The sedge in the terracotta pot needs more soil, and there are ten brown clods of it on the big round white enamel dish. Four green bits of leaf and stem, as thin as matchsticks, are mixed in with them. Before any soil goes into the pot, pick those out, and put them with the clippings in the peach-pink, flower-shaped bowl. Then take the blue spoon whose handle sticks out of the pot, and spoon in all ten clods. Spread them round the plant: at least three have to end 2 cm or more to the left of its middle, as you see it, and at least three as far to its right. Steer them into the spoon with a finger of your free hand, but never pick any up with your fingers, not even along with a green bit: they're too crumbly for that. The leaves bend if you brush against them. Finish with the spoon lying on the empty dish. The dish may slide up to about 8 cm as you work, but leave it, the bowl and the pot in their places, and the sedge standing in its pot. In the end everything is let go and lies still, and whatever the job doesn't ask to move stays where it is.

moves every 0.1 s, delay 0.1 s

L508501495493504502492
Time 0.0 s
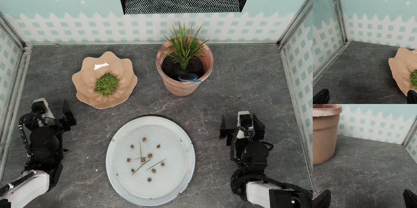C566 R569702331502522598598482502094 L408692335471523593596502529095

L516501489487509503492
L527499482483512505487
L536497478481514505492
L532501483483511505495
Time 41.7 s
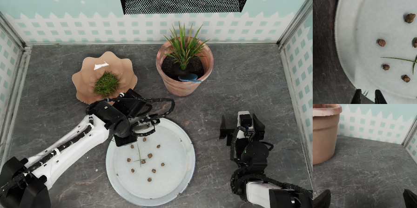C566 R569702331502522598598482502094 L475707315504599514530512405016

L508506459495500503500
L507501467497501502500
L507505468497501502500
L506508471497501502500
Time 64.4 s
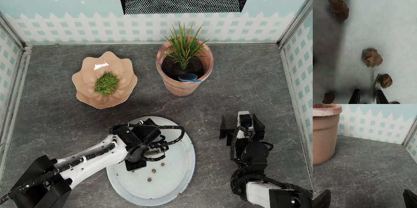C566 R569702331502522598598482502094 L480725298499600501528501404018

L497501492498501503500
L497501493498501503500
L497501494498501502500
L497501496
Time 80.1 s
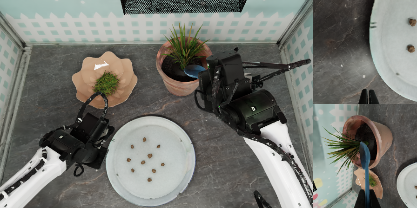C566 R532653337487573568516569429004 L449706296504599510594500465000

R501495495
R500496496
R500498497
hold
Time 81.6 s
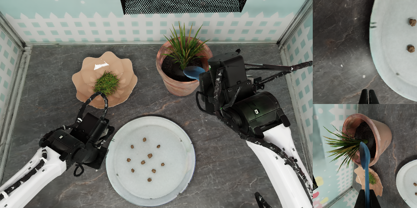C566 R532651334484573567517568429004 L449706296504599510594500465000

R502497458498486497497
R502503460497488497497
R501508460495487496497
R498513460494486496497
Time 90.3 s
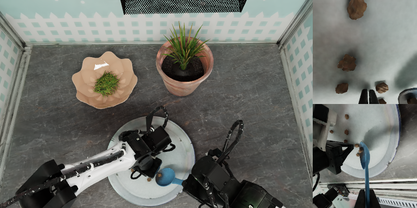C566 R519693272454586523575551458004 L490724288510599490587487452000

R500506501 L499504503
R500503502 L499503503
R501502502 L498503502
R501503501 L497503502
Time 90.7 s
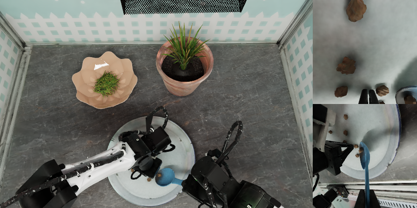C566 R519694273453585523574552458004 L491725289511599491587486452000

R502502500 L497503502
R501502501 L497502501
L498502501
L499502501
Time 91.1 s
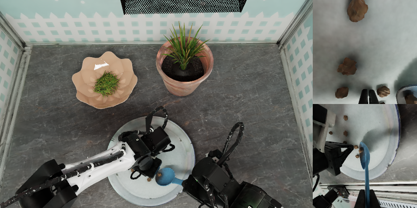C566 R519695273453585524574553458004 L490725289511599491586486452000

hold
hold
hold
hold
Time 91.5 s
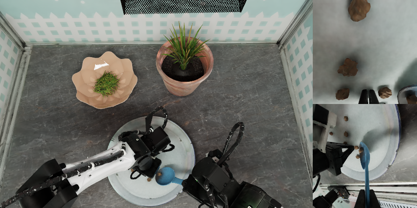C566 R519695273453585524574553458004 L490726289510599491586486452000

hold
R502508499 L500500502
R503515498 L500501504
R502513498 L500501504
R501507499 L500499503
R500505499 L501499503
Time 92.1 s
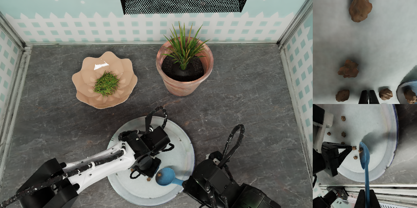C566 R520697272452584525573554458004 L490726289510599490586486452000

R500503499 L501499503
R501503499 L514500495
R501502499 L527500488
R501502499 L532500486
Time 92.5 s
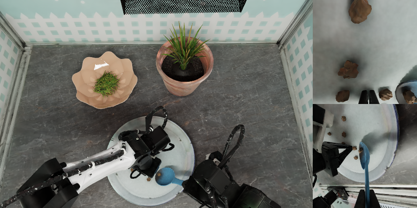C566 R520697273452584525573554458004 L492726290510599491587487452000

R499500499 L527496485
R499498500 L518493488
R499498500 L512490491498498500500
R499498501 L511486491
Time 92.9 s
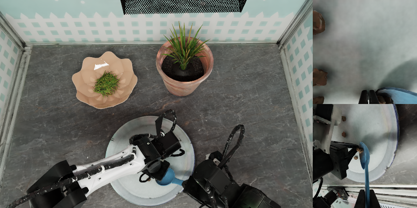C566 R520697273452584525573554458004 L497726287508599492587489452000

R499498500 L511484492
R500498500 L509484492
R500498500 L506484492
R500498500 L505483492
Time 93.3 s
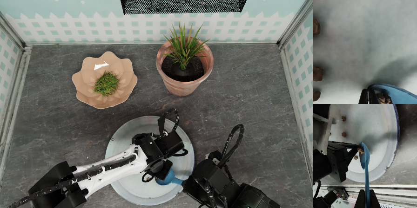C566 R519697273452584525573554458004 L499723287509599493587489452000

R501491499 L501481495
R503484498 L497477498
R503477498 L488476504
R502473498 L481473509500500496500
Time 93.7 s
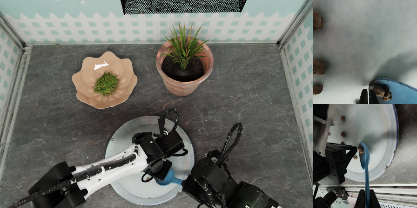C566 R520696273454586524574552457004 L497722287506599491587490452000

R497477492 L478478502501500496500
R492484485 L477487489500501496500
R490491479 L479497477500502497500
R491491482 L485500477500502497500
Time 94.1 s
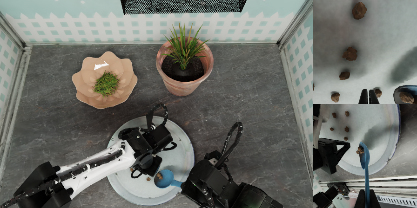C566 R517692267455587521576550459004 L486721286505599490588491454000

R493489489502503502497 L493497483501501495500
R496494497502504503497 L502497490502501494500
R498498502502504503497 L507499494502501494500
R499502503502503503497 L508500495501501495500
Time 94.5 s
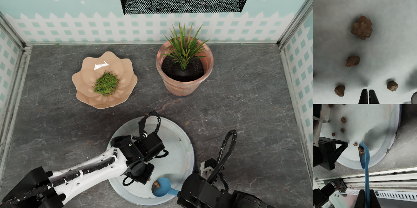C566 R516692265455587522576549458004 L484723284506599491588490454000

R499502503503501503497 L508498495501501496500
R499503502503501503497 L507499494500501496500
R498502502503500504497 L505501494500501497500
R497504502503500504497 L504504493
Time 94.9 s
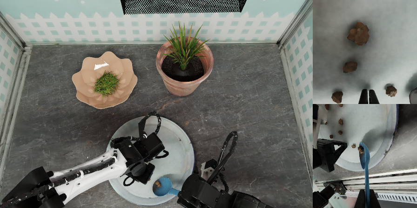C566 R516694265456587522576549457004 L484724284508599492588489453000

R497505502502500503497 L504505493
R497503503502500503497 L504504494
R496499503502500503497 L504502493
R496498502502500503497 L504501493
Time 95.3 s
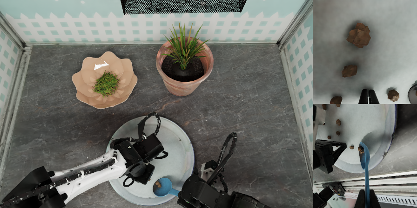C566 R516696265456587522576550457004 L485725285509599493588489453000

R497498502502500503497 L503501493
R497498502502500503497 L503501492
R498498502502500503497 L503501492
R498497501502500503497 L502500493
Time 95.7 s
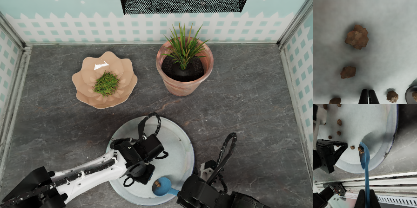C566 R516696265455586523575551457004 L485726284509599493587488452000

R499497501 L502500495
R499498501 L501500498
hold
hold
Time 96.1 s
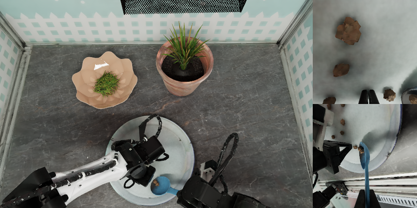C566 R515695265453585524574553458004 L485726283510599491587487452000

hold
hold
R501507499 L499500501
R502513498 L498501502
R502511498 L498501502
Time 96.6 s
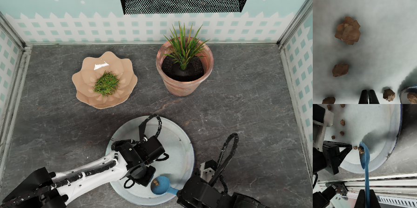C566 R516697265453585524574553458004 L485726283510599491587487453000

R501506498 L498500502
R500504498 L498500502
R500503499 L498500502
R500503499 L511500495
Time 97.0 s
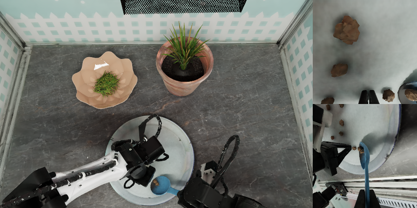C566 R516698265452584525573554459004 L486726282510599491587487452000

R500502499 L524500487
R500502499 L535500481
R499499499 L531497485
R499497500 L521494492
R499497500 L521490492498499496500
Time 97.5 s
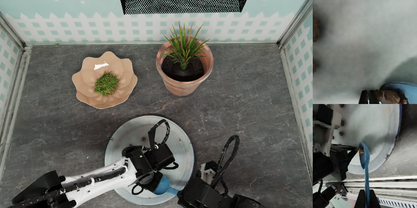C566 R516698265452584525573554459004 L491726279505600493588492453000

R499497500 L522486492498501495500
R499498500 L522484492498502494500
R499498500 L522483494498502493500
R499498500 L519482496498501493500
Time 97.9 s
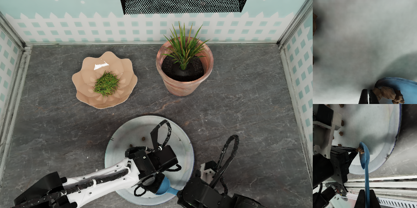C566 R515697265452584525573554459004 L493724277506599492587491452000

R500498499 L511483499499500496500
R501492498 L502481504
R502485498 L497478508
R502478498 L484476514
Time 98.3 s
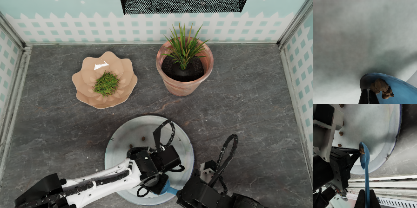C566 R515696265454585524574552458004 L494722276508599490587488453000

R501474499 L476474519502500497500
R496479511 L473479531503501497500
R491487522 L472490535502502498500
R490494523 L479498528501503500500
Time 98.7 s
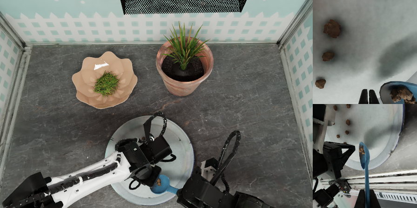C566 R515690268454585525573553457004 L488717284511599492588487455000

R486496525 L480502528500504500500
R483491525502496503497 L482504527500504500500
R483486524504496505497 L486504523500504500500
R483486522504496505497 L488503523
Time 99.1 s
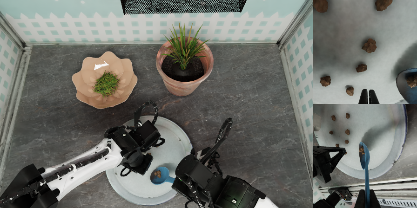C566 R512692276458588523575548454004 L482719293510599491588487455000

R485489518504496505497 L492501521501503499500
R488489515503497505497 L496499518501503499500
R491495510503497505497 L499502514
R493499506503497505497 L502504509
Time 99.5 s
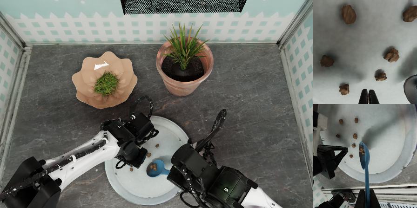C566 R510691280457587523575549455004 L479721296509599490587487453000

R494502504503497504497 L503506507
R496504502503497503497 L502505506
R497506502502498502497 L501506505
R497507502502498502497 L500507504
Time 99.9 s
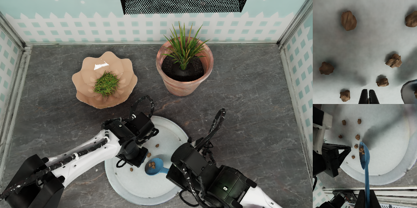C566 R509693281456587524575550456004 L480722297510599491587487453000

R497508501502498503497 L499509503
R497509501501498503497 L498511502
R497507501501498503497 L498509502
R497502502502498503497 L498506502
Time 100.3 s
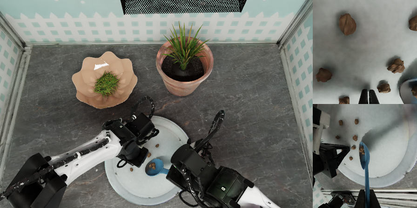C566 R509695280456587524575550456004 L480725297510599491587487452000

R497500502502498503497 L499503503
R498500501502498502497 L499502502
R498500501502498502497 L498502502
R499501501501498502497 L498502502
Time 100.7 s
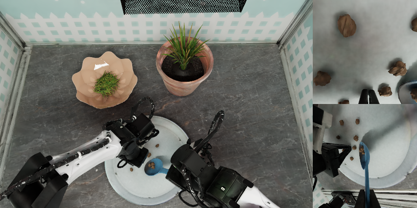C566 R509696281455586524574551457004 L480725297510599491587487452000

L498502502
R499498501 L498501501
R499497500
R499497500
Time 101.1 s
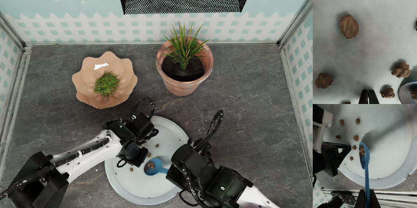C566 R509696281454586524575552458004 L479726298510599491587487452000

hold
hold
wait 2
R501506499 L499500502
R502513498 L499501504
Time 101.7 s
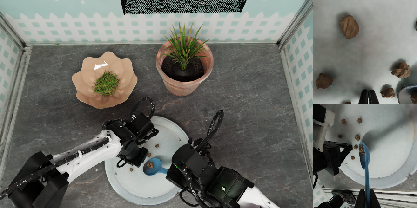C566 R508696281454585524574552458004 L479726298510599491587487452000

R502512498 L499501504
R501507499 L500501502
R501506499 L501501501
R501506499 L502500501
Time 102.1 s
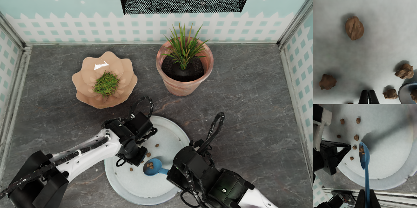C566 R509697281452584525574554459004 L479726298510599491587487452000

R501506499 L515501493
R501505498 L528501486
R501505498 L535500483
R500502499 L532497484
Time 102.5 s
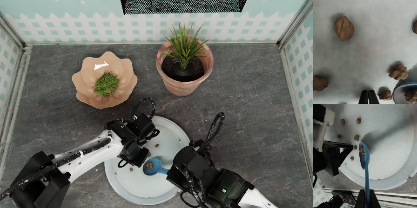C566 R509697281452584525574554459004 L483726296509599491586487451000

R499500500 L522493490
L522490490498499497500
L523486489498500495500
L523484489498501494500
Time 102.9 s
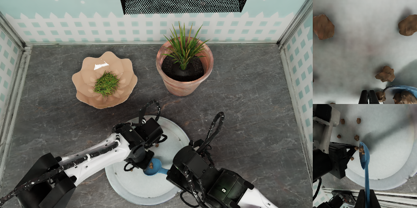C566 R509697281452584525574554459004 L483726295504600492588493454000

L524482490498502493500
L524479491499502493500
L524477492499502492500
R501494499 L519476496500502492500
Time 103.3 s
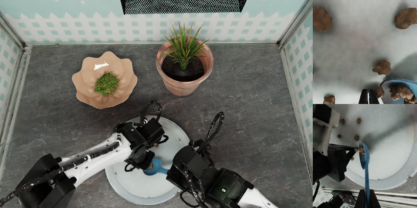C566 R509697281452584525574554459004 L484724294503600491588493453000

R501487498 L512474500500501492500
R501479498 L498473507501501493500
R501472498 L485471515503501495500
R508474509 L491479524503501496500
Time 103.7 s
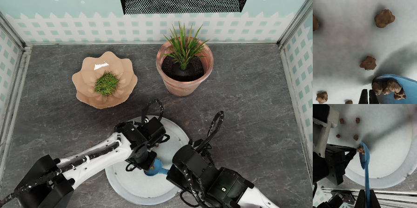C566 R509695280454586524575552458004 L485721295508599489587488453000

R514480516 L499490527503501497500
R518488520 L510498525502502498500
R514489516 L512504521
R505493508502496501497 L508509513
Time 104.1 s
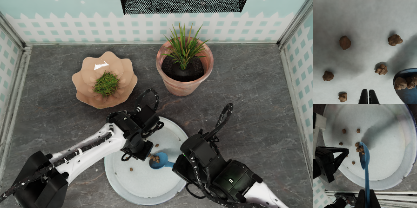C566 R515693286456586524573550454004 L485720303510599491587487453000

R499496503503496502497 L504507507
R497499500503496502497 L504506504
R497499501502497502497 L504503503
R497499501502498502497 L503506502
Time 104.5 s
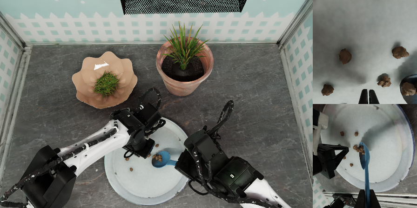C566 R515694286456587523575549456004 L485722304510599491587487452000

R496498502503498503497 L501508501
R497501502503499502497 L501509500
R497502502503499502497 L500511500
R496499503503499503497 L500509500
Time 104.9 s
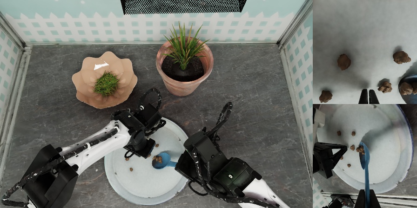C566 R515696287456587523575550456004 L485724304510599491587487452000

R497498503502499502497 L501506500
R498497502 L501503500
R498497501 L501502500
R498497501
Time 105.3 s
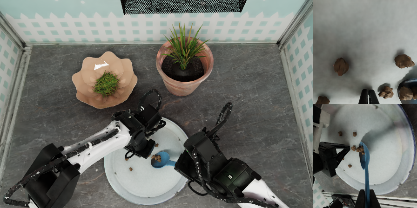C566 R515697287455586524574551457004 L485725304510599491587487452000

R498497501
R498497501
R499497501
R499497501
R499498501
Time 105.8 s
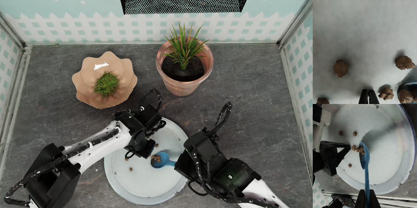C566 R515696287455586524575551457004 L485725304510599491587487452000

R499498501
R500498501
R500498501
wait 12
R502504499 L499501501
R504508498 L498501502
R503509498 L498501502
